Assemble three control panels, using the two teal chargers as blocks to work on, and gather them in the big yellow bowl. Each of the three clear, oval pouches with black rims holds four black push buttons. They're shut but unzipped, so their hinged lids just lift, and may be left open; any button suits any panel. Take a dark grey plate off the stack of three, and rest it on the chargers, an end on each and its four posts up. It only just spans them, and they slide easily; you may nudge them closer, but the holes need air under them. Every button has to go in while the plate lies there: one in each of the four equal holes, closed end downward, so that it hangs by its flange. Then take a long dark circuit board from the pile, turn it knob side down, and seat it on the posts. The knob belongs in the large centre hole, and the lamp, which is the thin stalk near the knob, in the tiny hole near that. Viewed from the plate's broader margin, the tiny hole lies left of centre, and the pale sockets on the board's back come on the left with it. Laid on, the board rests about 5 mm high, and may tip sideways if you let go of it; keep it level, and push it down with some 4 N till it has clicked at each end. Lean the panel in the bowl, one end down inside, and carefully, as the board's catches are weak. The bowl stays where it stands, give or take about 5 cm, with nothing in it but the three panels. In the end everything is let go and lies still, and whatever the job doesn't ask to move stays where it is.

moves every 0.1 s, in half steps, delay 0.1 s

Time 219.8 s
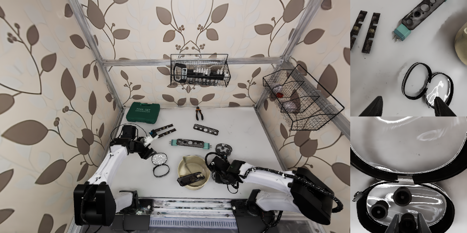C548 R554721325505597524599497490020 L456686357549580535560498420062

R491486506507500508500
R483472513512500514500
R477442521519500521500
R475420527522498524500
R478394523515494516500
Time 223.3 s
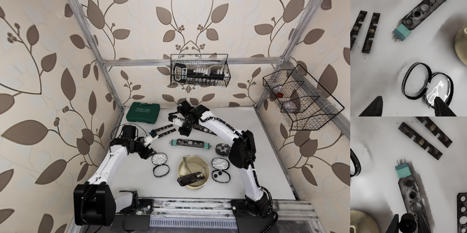C548 R497686383469593521541493591020 L456686357549580535560498420062

R477592521490478493500
R483586513490484493500
R487570511492488497500
R490558507494492498500
R491550506494494501500
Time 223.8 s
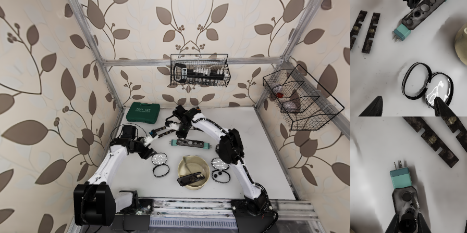C548 R494701386473595514531495595020 L456686357549580535560498420062

R491546506496496502500
R491544506496496502500
R493544502494496501500
R496548499493496500500
R496550499493498500500
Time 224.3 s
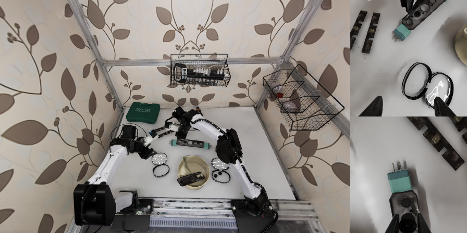C548 R494705386473596513530495595020 L456686357549580535560498420062

R497548500493498500500
R497544500493498500500
R498540499493498500500
R498534499494498501500
R496526499
